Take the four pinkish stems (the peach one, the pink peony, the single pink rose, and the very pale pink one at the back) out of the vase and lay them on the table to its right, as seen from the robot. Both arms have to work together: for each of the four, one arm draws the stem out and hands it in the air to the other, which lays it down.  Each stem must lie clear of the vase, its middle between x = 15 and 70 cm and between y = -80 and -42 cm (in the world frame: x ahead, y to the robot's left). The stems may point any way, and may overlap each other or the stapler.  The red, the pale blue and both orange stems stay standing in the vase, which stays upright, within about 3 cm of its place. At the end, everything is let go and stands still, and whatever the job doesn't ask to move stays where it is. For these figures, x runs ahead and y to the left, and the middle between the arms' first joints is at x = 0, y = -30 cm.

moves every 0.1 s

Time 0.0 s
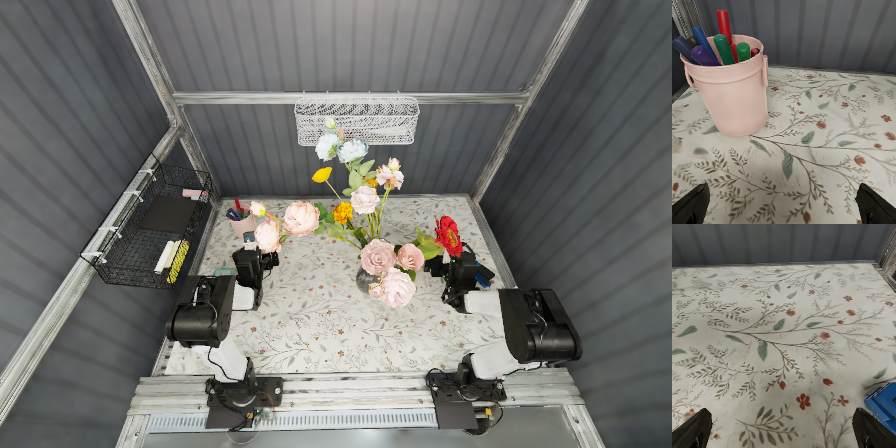C550 R589705382501543590600502498092 L430702389486534593599501515092

R497493491502495501495 L508496495502502499495
R493487482505491502495 L517493490504503497495
R486470463511481504490 L536484478508507495490
R477455452517472506490 L550468472515509492490
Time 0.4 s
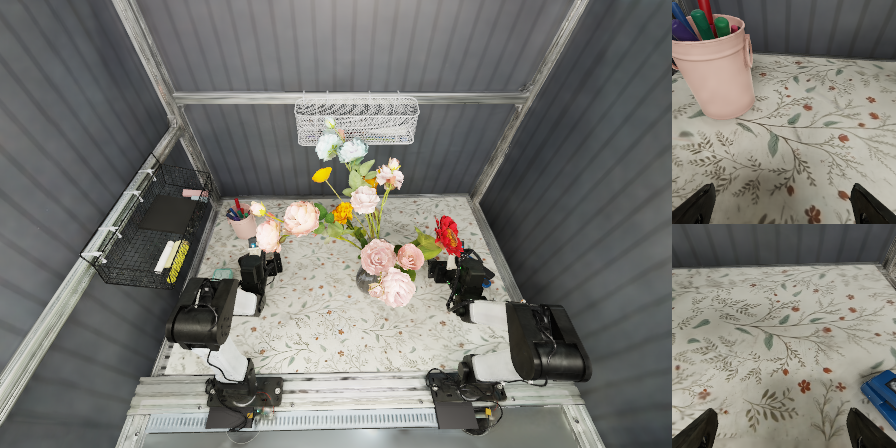C550 R589703376496541591600504503085 L435706385490537592599500511084

R470445443522466508490 L557455469520510489490
R462445440523462509490 L557450470522508487490
R457451436520459508490 L554451469522506486490
R454455432517457507490 L553452467521505485490
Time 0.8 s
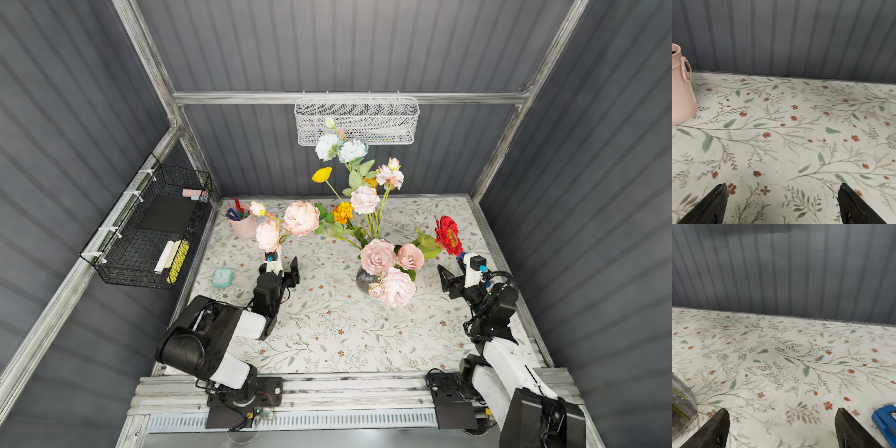C550 R584681357466510594594504534067 L459696371510523597599490492067

R456462435512458505490 L550453466521504484490
R458470437507460505490 L548452467521503483490
R465484452501467505490 L546450467519503482490
R472490463499474505490 L544450467518504482490
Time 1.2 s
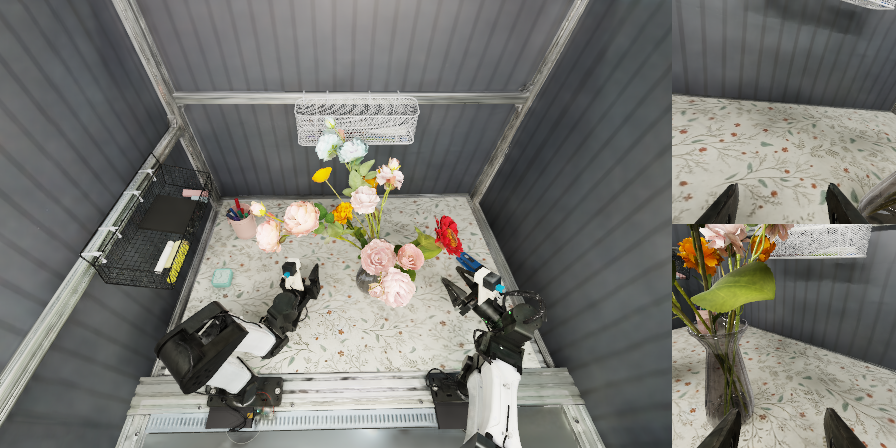C550 R577669342442496582582496558054 L477686361523507597596481479054

R480497477497482504490 L542450467514506482490
R486498485498488502490 L542447468513509482490
R492497491499493500494 L540448472511510483490
R495498495500496500500 L537448475510510484490
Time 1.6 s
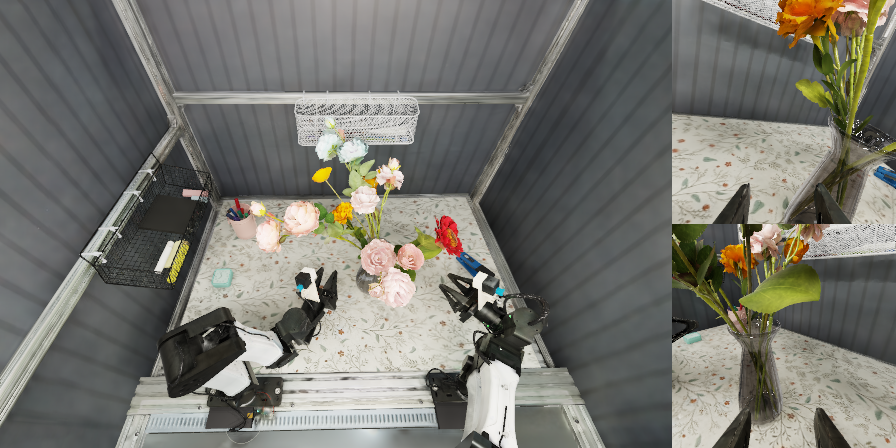C550 R571669337430496572572500570041 L496673348537491592588471462037

R498498497 L526459482507507487491
R499498498 L517469488506505490495
R499499499 L507478495504502493500
L502483498503500495500
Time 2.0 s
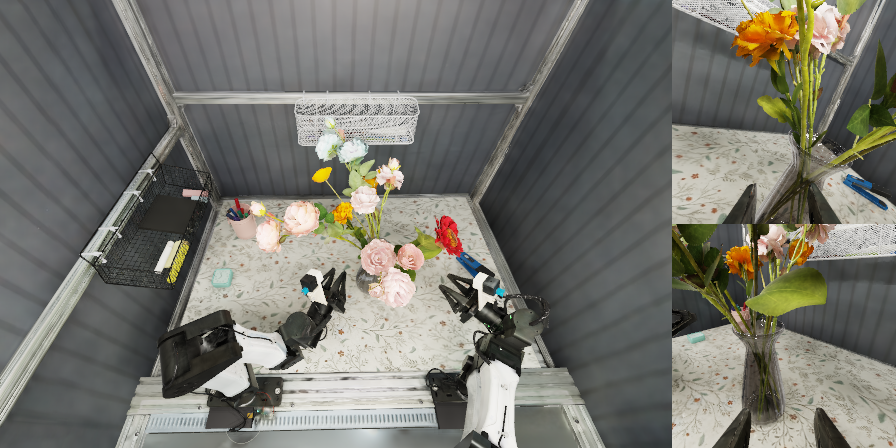C550 R571668336429495571571500571041 L501668344542485590583467456031

L501485499503500496500
L501486499503500496500
L501486499503500496500
L501486499503500496500
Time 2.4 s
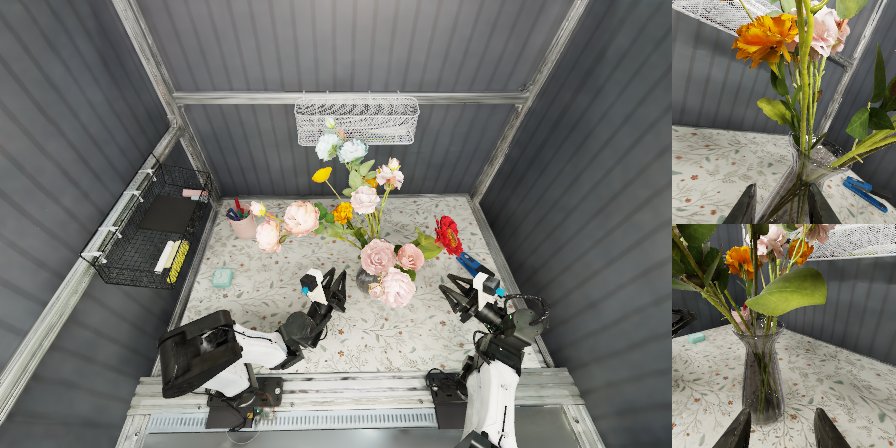C550 R571668336429495571571500571041 L501667344542484590583467455031

L500488499502500496500
L499491499501500497500
L499495499
hold
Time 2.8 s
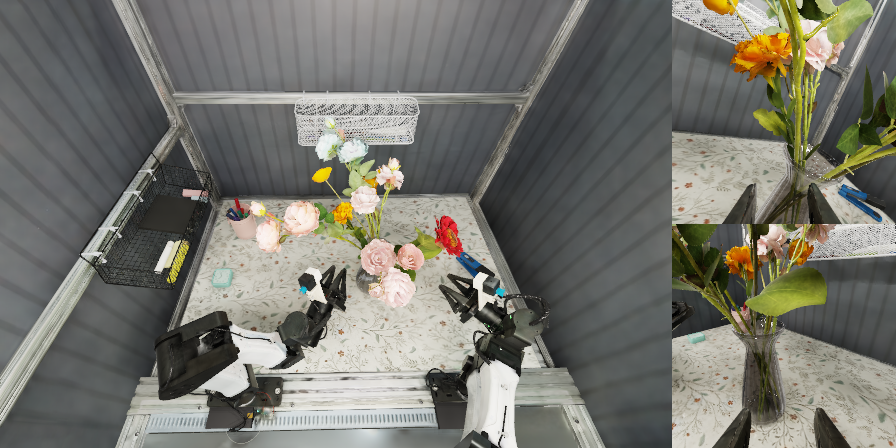C550 R571668336429495571571500571041 L501663344541481589582465455031

hold
L501502501
L501502501
L501502501
L500503501
L500503500
L500503500
L500503501
L500503500
L500503500
L500503500
L500503500
L500503500
L500503500
L500502500
L504499506501500501500
L509497512
L516492519502501500500
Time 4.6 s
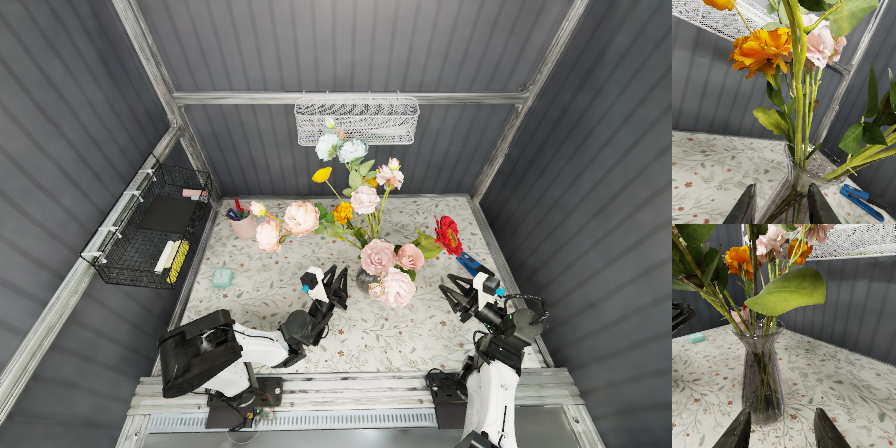C550 R571668337429495571571500571041 L503664346540482590583465456031

L520486524503502498500
L522484526504502498500
L523485526504503499500
L521487525504504499500
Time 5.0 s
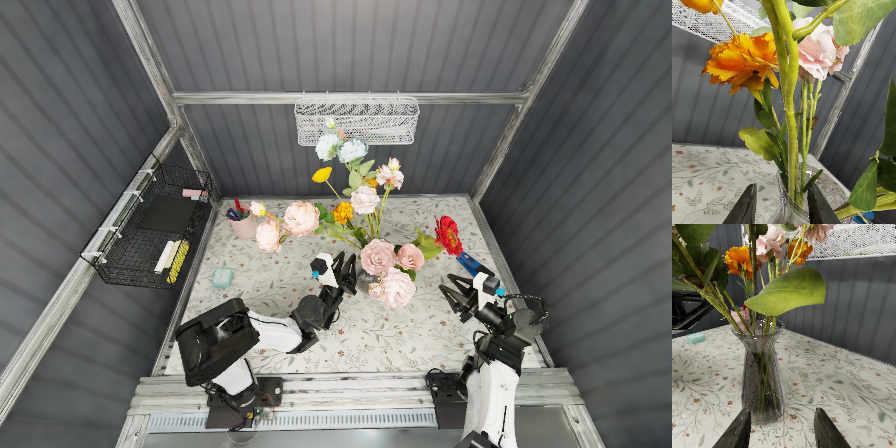C550 R571668337430495571571500571041 L508660354539479589582465455031

L518488525503504499500
L514492519502504500500
L512494513502503500500
L509496505501503500495
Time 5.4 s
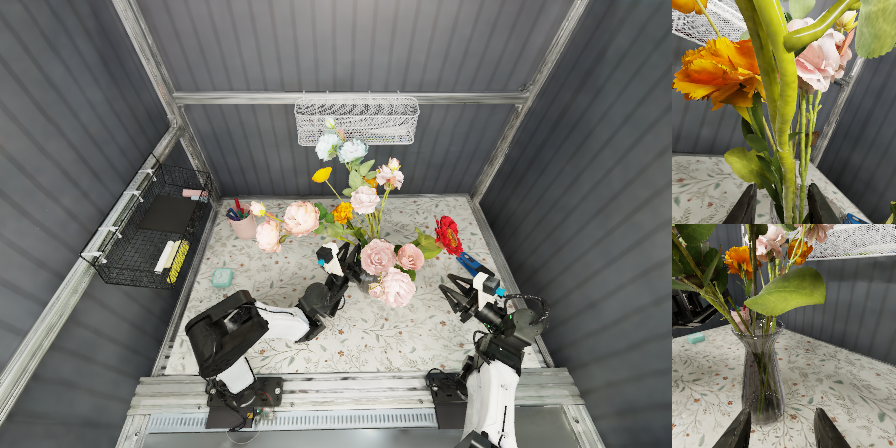C550 R571668337430495571571500571041 L511658360540477589581465454031

L508498502501502500495
L505497501501502500490
L504496501501502500490
L504496501501502500490
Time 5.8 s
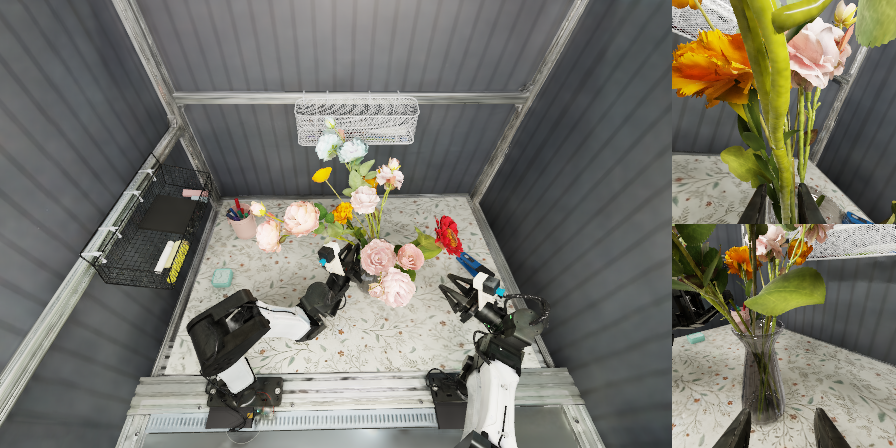C550 R571668337430495571571500571041 L513658360541477588581465453017

L504496501501502500491
L503496501501501499493
L501498501501501500495
L501499500501500500495
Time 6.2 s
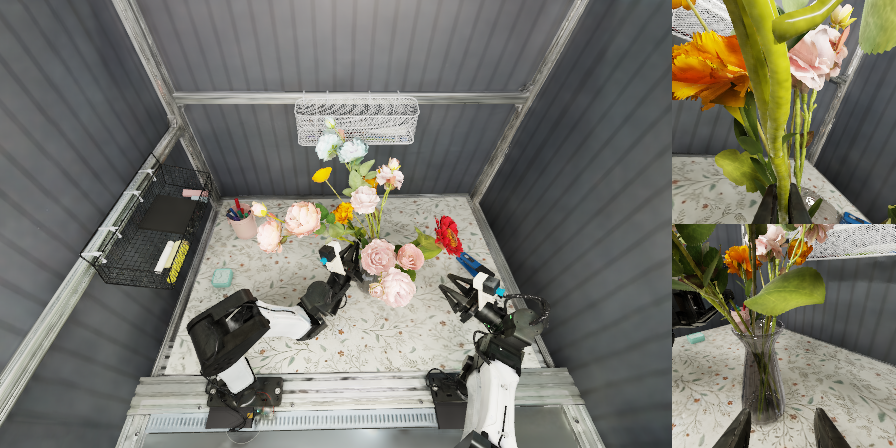C550 R571668337430495571571500571041 L513657361542477588581465452005

L500499500501500500495
hold
hold
hold
L500499500501500500505
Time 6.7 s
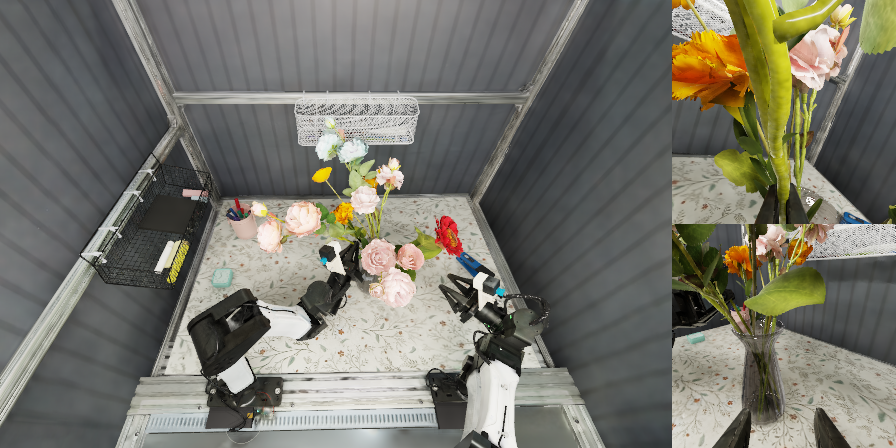C550 R571668337430495571571500571041 L513657361542477588581465452003

hold
hold
L498492500501502500500
L496485500501503500500
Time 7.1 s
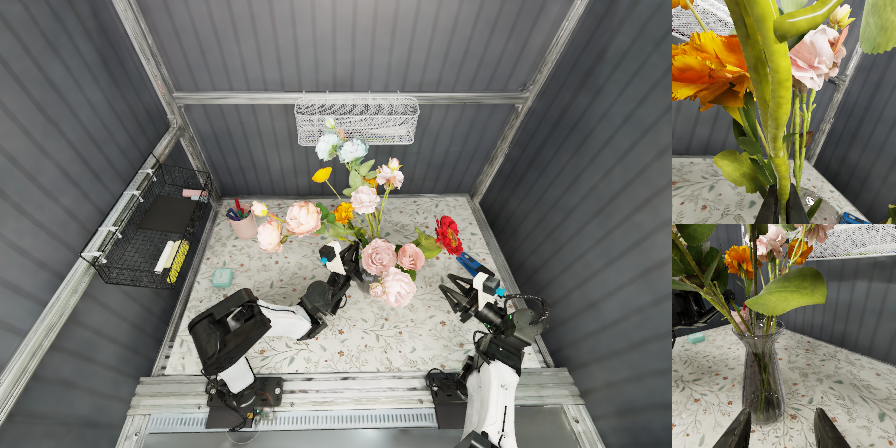C550 R571668337430495571571500571041 L513657361543476587580466451004

R504490505500500498500 L492469500502506501500
R508481510501501496500 L489455499502509501500
R517459522502501491500 L487443497503512500500
R523441530505501486500 L489443496502514501500
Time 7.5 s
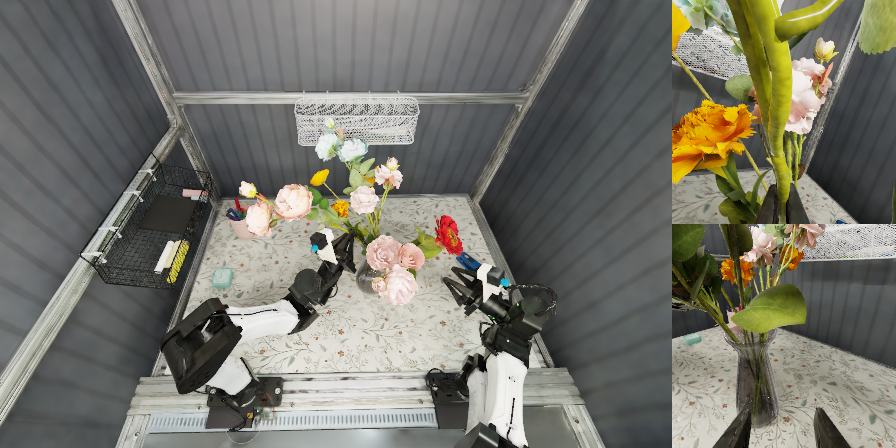C550 R574661341430498572572498570041 L509644362549473583577468445004

R527432535505501483500 L491448496501514502500
R527436535504501482500 L492450496500513503500
R524440532503501482500 L491445493498507502500
R522442530502502481500 L489439490497501500500
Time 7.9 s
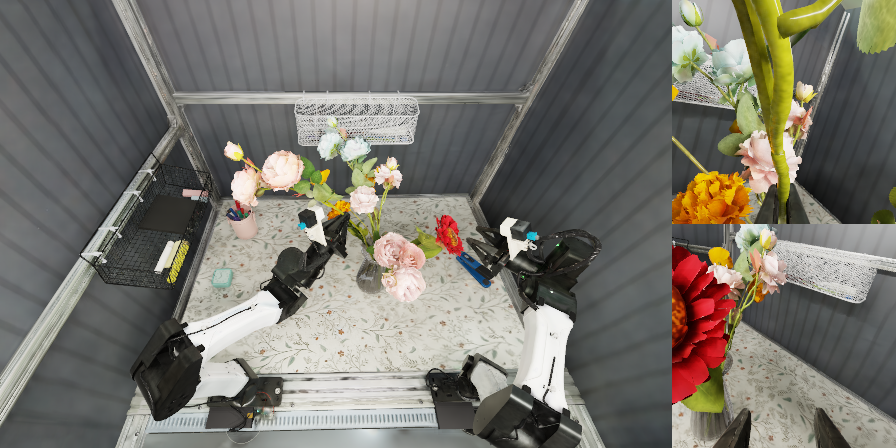C550 R585636356433507574572482567041 L506626362556472578572470437004

R507439520501506477500 L487435487496495499500
R493435510501509473500 L483437489494490499500
R472434495503509472500 L486443491492488500500
R463437490503509475500 L488446493492487500500
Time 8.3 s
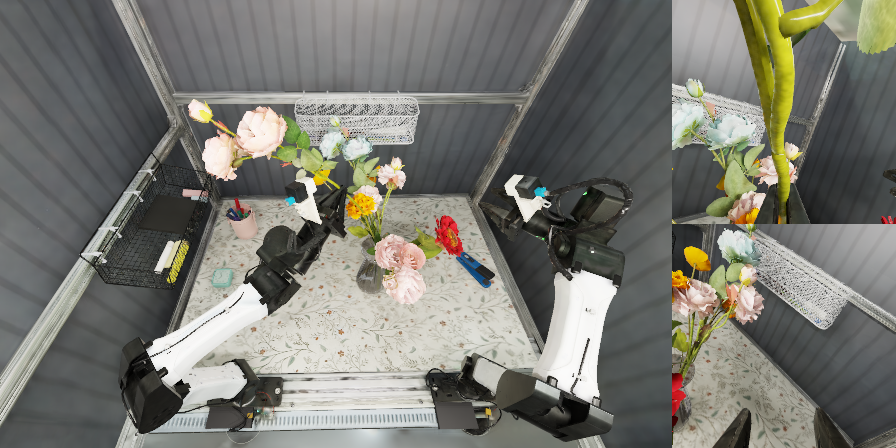C550 R584614361441517579569461561041 L503604359551469580573468440004

R459448488501509480500 L506455496494492498500
R460451490501509483500 L526465500496496496500
R467459492501509486500 L550476506498502494500
R474464493501510488500 L563481509500504493500
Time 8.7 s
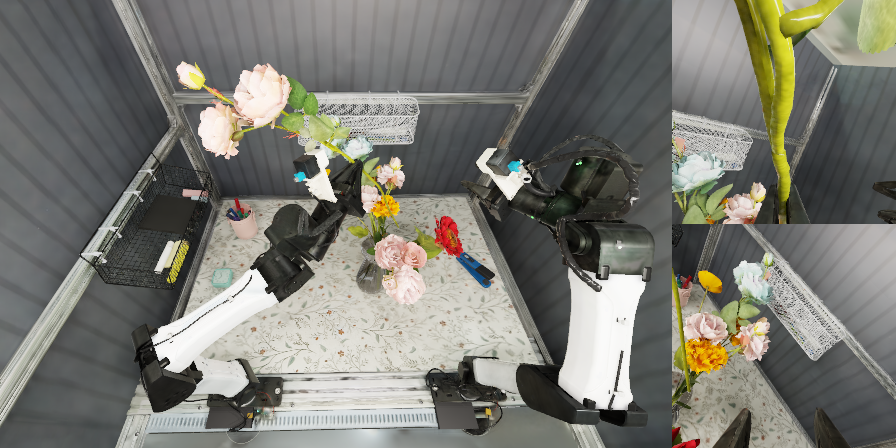C550 R566593357444523580559443557041 L510585357547465581572463441004

R488480496499511491500 L565475508502506491500
R497490498498510494500 L562464504504507487500
R506500499497508496500 L552465506502507487500
R506500499499505498500 L546473510500507490500
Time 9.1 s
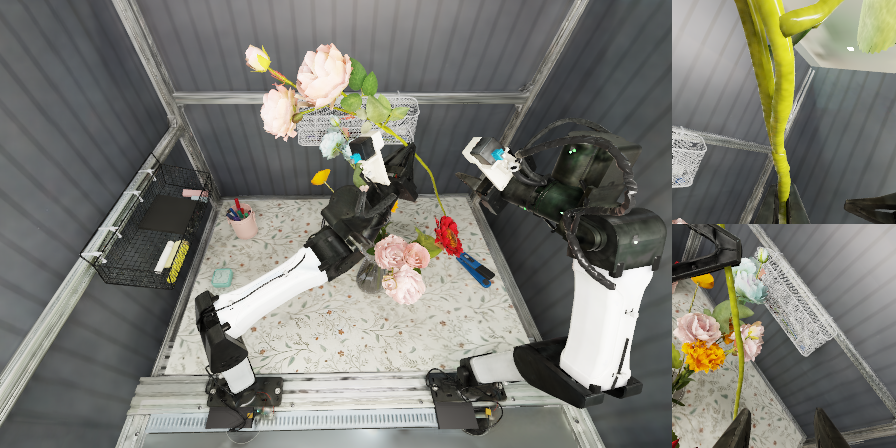C550 R562588357453528584558438553041 L537577362551458575563459434004

R502498497 L533487510498505494500
R499495496 L526498508496505499500
R498494495 L516506503496504502500
R497493494503499501500 L509506500496503502500
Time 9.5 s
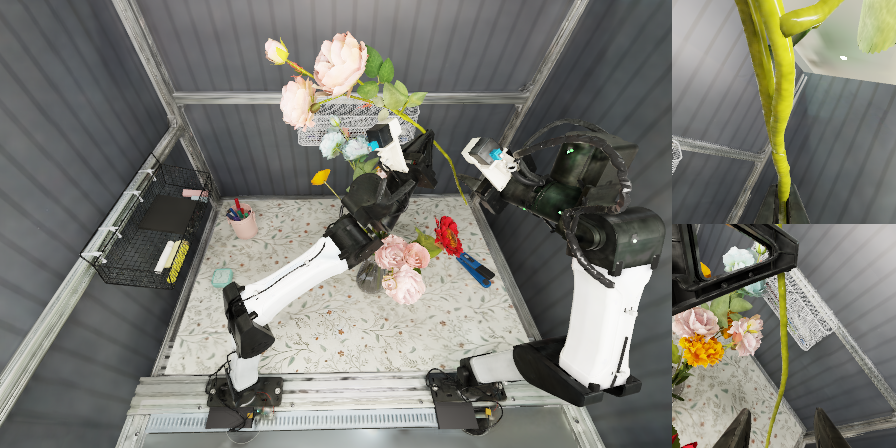C550 R563589357455530584559439553041 L544574365551455573559456432004

R497493495503499501500 L505505498497502502500
R498493496 L504504498497501501500
R500493498 L503503498
R500495500 L504504498
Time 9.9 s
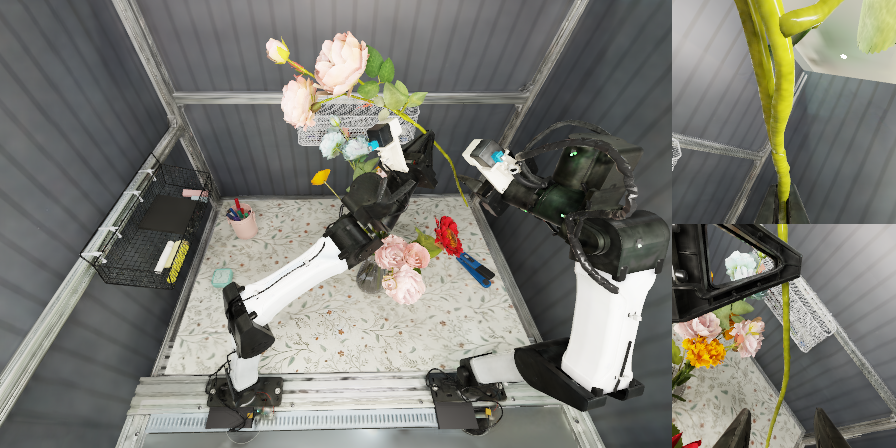C550 R562588356454529584558438553041 L544574365552456573558455432004

R500496501 L504504498
R500497501 L503503498
R500498501 L501502500
hold
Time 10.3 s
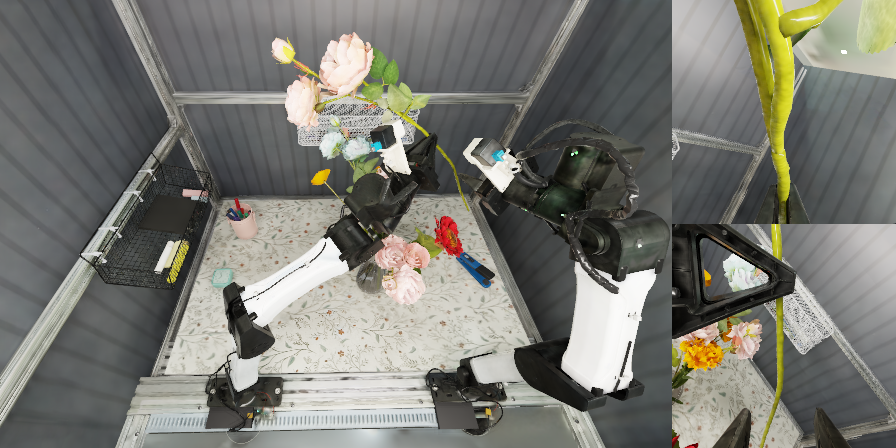C550 R562587356454527585559437552041 L545575364554458573558455432004

L498500501
L498499501
L498499501
hold
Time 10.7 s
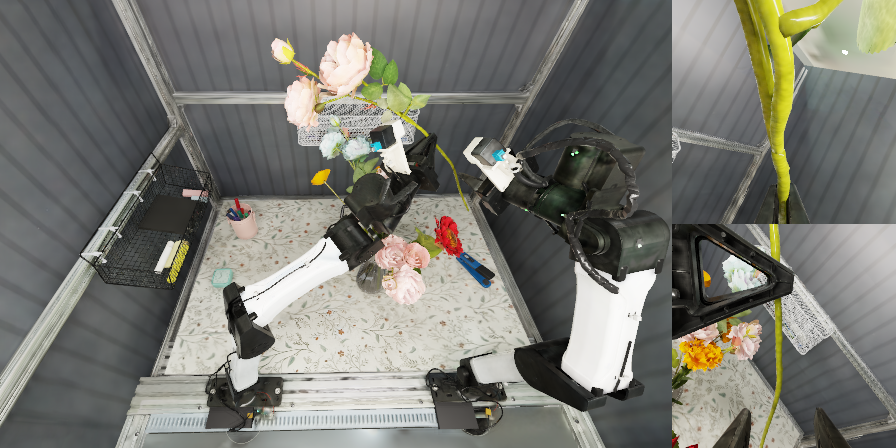C550 R562587356454527585559438552041 L545576365553459574558455432004

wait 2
R497503505499500501500
R493505511
R489509519498500502495
R486510524498501502495
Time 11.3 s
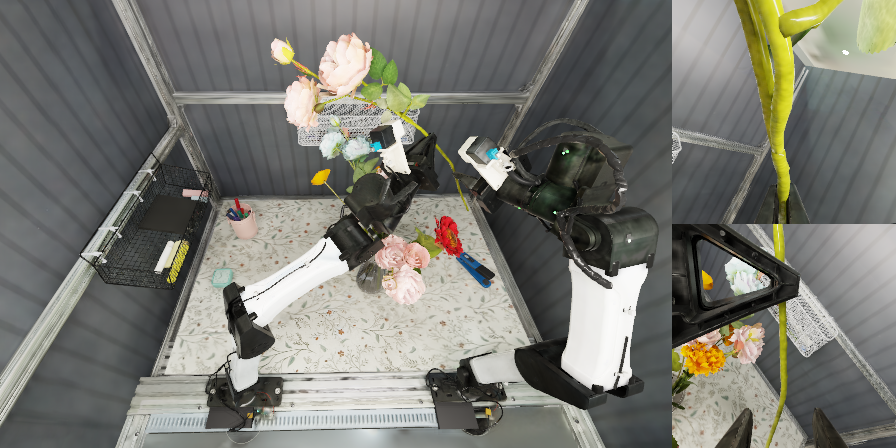C550 R560589358453528584559439553038 L545576365553459574558455433004

R486510528499502502494
R487509529
R491506524
R494502518
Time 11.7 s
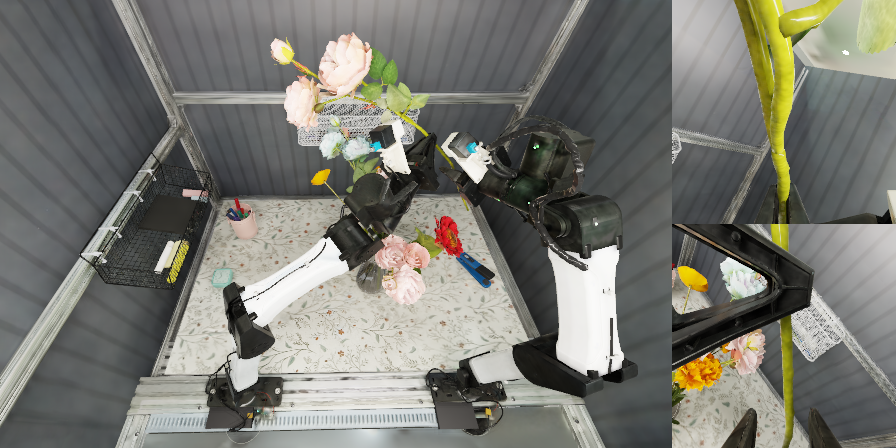C550 R556592365453529584560441554033 L545575365553459574558455433004

R496500511501501500495
R498501506501501500495
R498502504500500500495
R498502504
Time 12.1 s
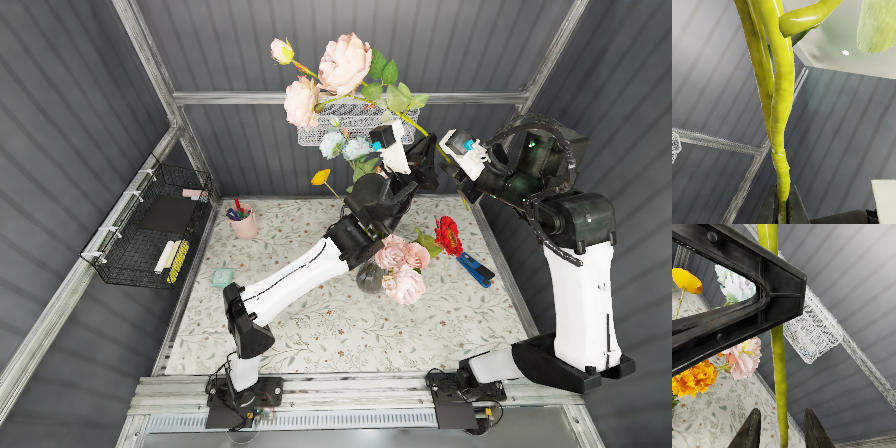C550 R556591367454527584561440553027 L545575365553458574558455433004

R499501502
R499501502
R499501502
R499501502
R499501502500500499495
R499501501500500499495
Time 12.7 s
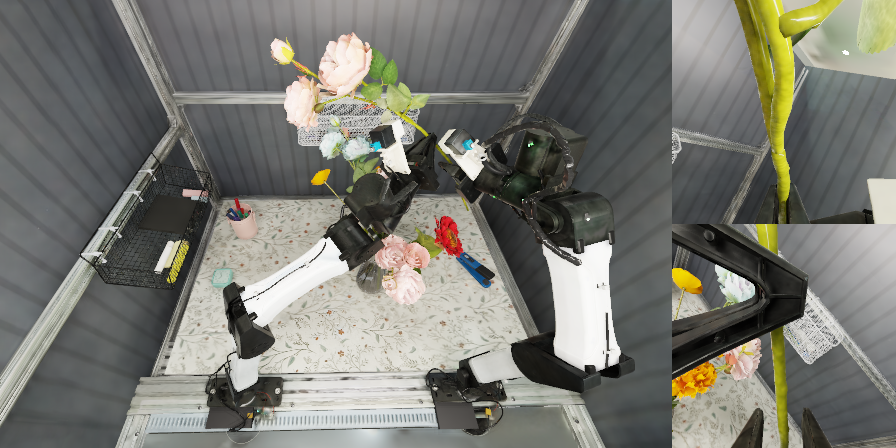C550 R555592368454528584561441553024 L545575365553458574558455433004

R500500500500500500490
R500499499500500500490
R501499499500500500491
R501499499500500500493
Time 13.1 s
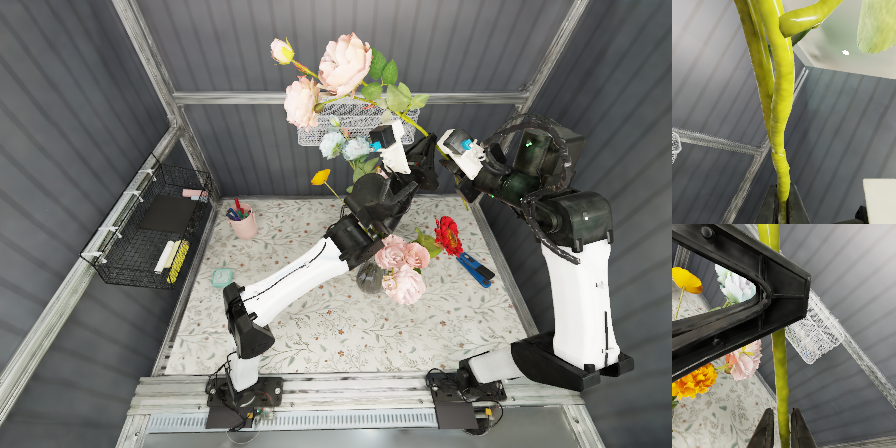C550 R555592368454528584561441553012 L545575365553458574558455433004

R501499499500500500495
R501500499500500500495
R501501500500500500495
hold
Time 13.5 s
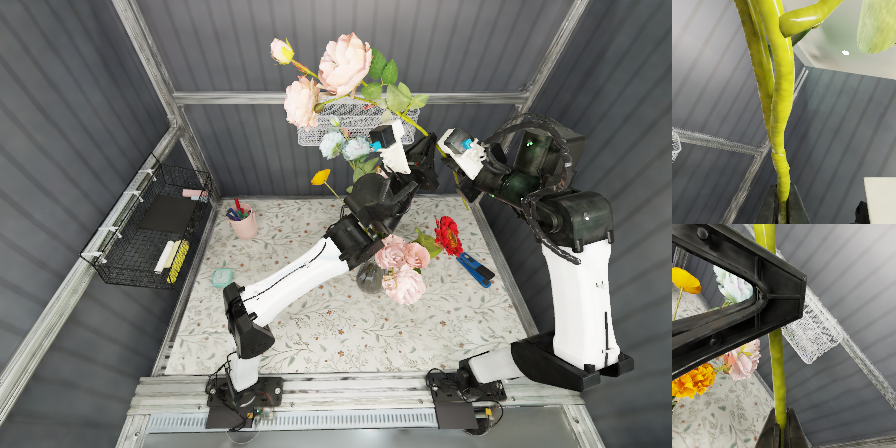C550 R555592368454527584561440552004 L545575365553458574558455433004

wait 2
R500501499500500500505
hold
L500500499500501500521
L500500500500501500521
L500500500500501500514
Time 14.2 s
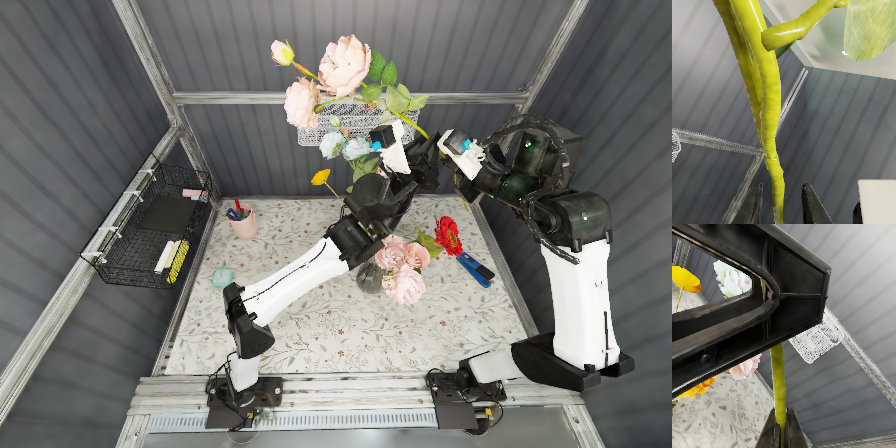C550 R555592368454528584561441553004 L545575365553458574558455433023

R500498499
R500498498
R501498499
R501498499 L496505492
R501498499 L491509485
R509504498498503503500 L476527478501504506500
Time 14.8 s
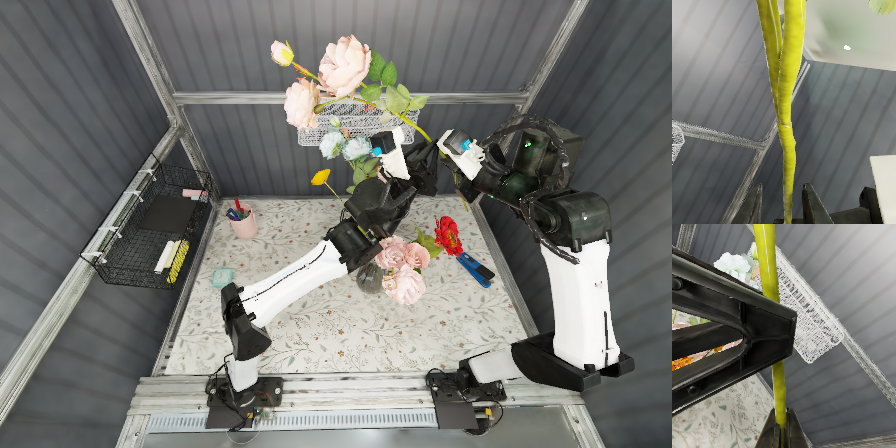C550 R555592368454528584561441553004 L545581364555462574559456433024

R519511498495506506500 L460532470504508509500
R538526497488512514500 L448539475508516515500
R552534497484517521500 L444538485511521518500
R559540498482519527500 L450548494514525521500
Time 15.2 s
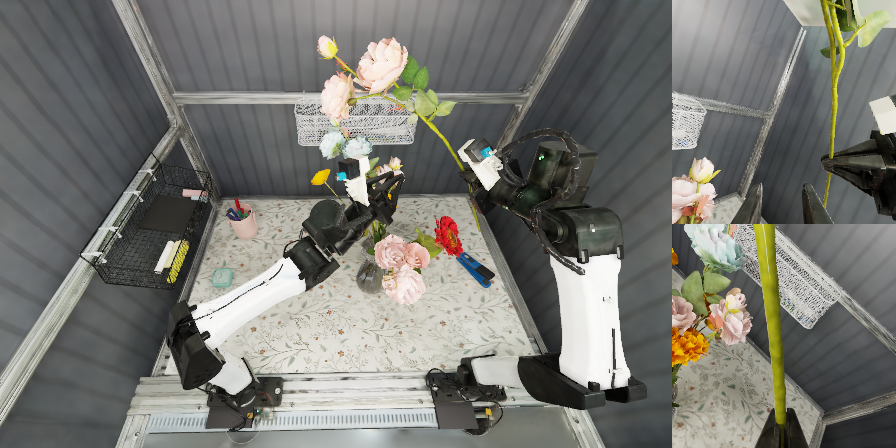C550 R567600367463534587572451549004 L531596360567470567558465426024

R558541498482519529500 L464563492515528525500
R555542499482518531500 L478576485519531525500
R553542499481517531500 L483580480524532523500
R553544499481516532500 L482576475529532519500
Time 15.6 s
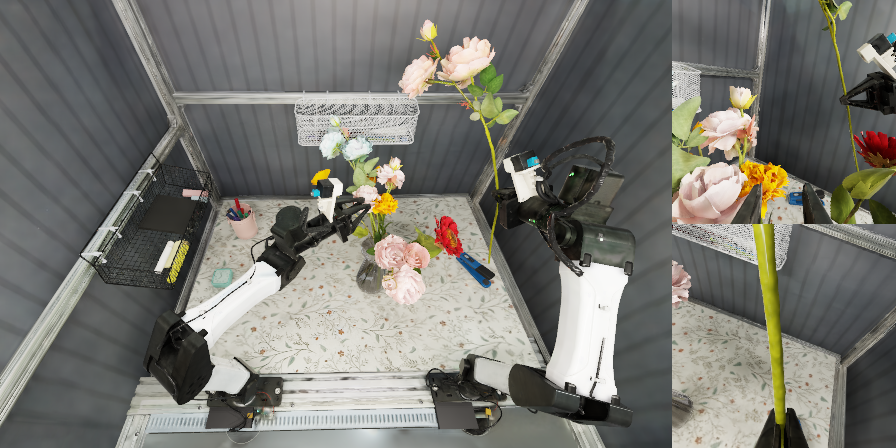C550 R591614365479542588593480532004 L518621363586483548546486412024

R553547497480516532500 L480569474533531516500
R543560498476514530500 L486571475535531514500
R533571499473512528500 L490576476535532514500
R512581498471506523500 L502571475534531512500
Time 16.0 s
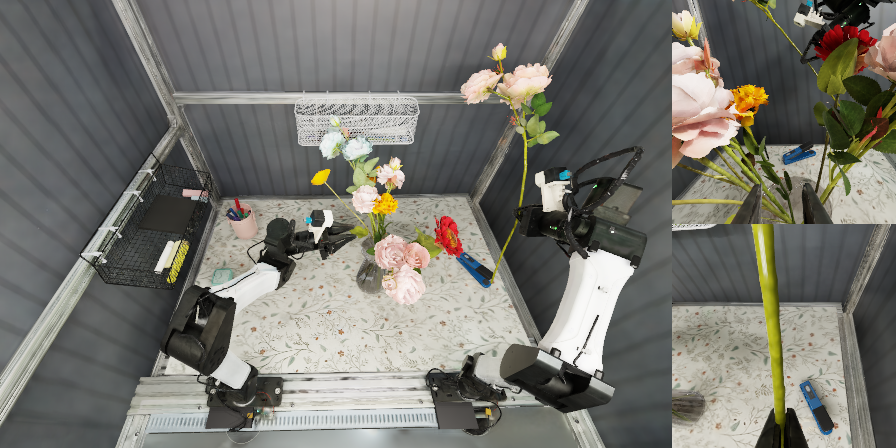C550 R611633364485557581599513509004 L512649360599491513514517403024

R498586497471503517500 L510563475532530510500
R490588496470501513500 L511544477526523506500
R490588496470501509500 L509529483521517503500
R491589497469501507500 L506512488515510501500
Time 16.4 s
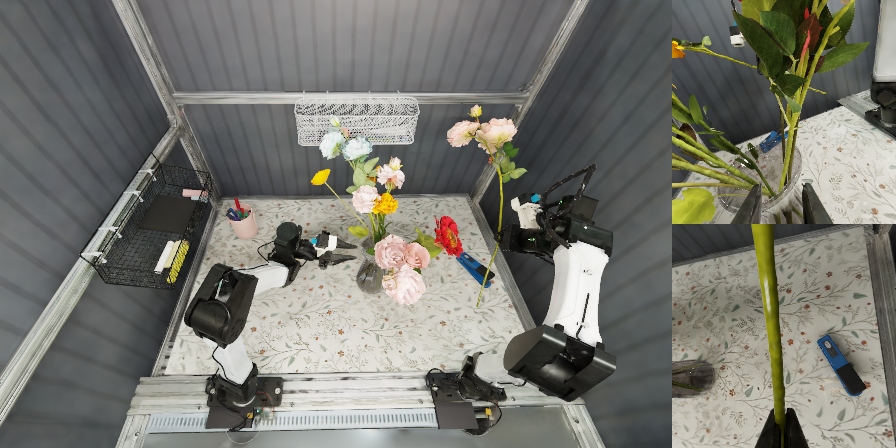C550 R609659363477575561596528502004 L514664355599498489491538408024

R493590496469501506500 L504503494510506500500
R494589497470501506500 L503502497505502500500
R495588497471501505500 L503503499
R495582498474501504500 L503504500
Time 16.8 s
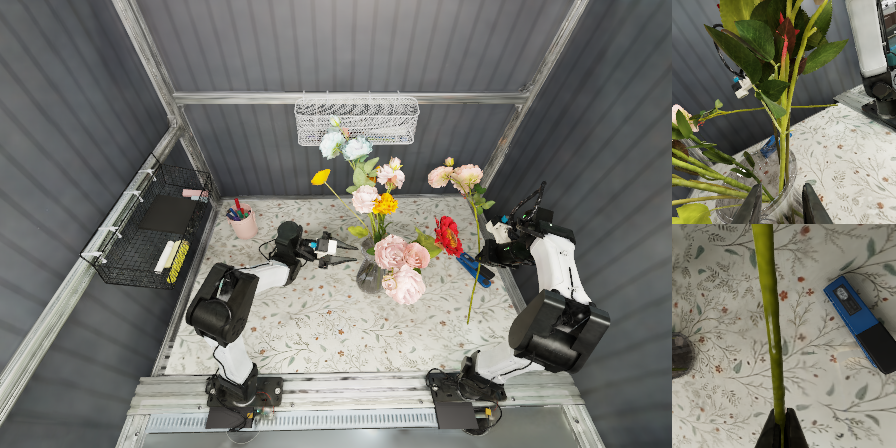C550 R607687362471589535594534491004 L514663353599498486488545412024

R495576497477501503500 L503504501
R496563498484501502500 L502503501
R498553498491501501500 L501503502
R498545498495500501500 L501503502
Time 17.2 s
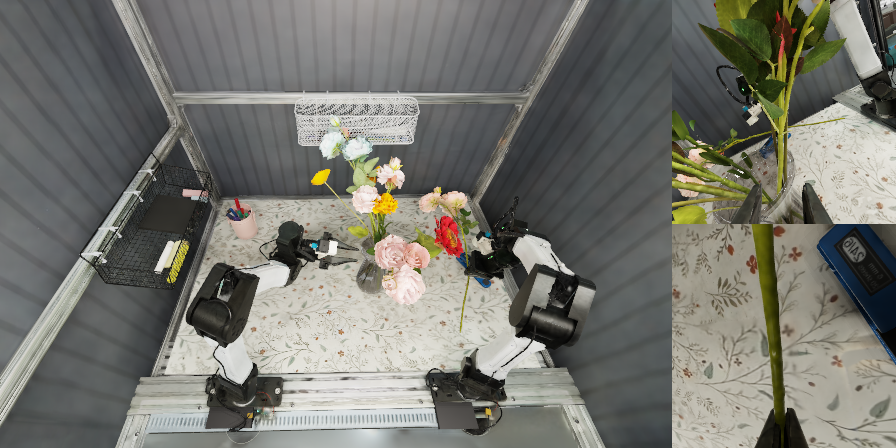C550 R606706361469593521593534485004 L514664353599498485487545411024

R498543498 L501502501
R498540499
R497539498
R497530498
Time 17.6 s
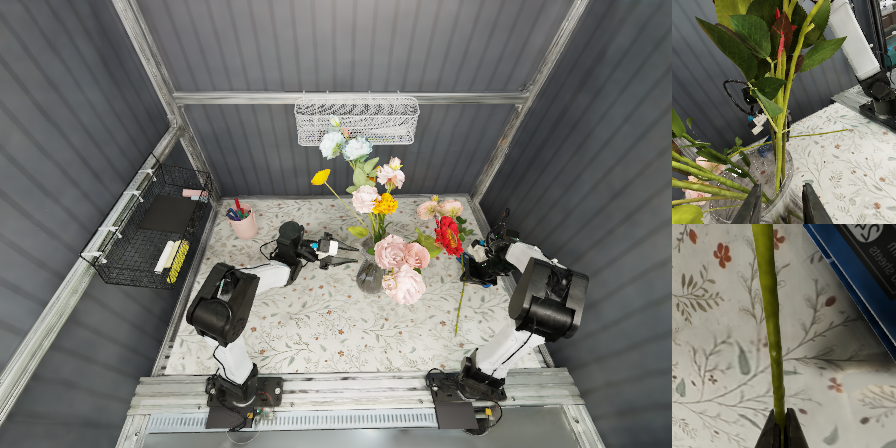C550 R607717361469593521593534484004 L514664353599499485487544411024

R497523498
R496515497
R496511496
R495510493496499502521
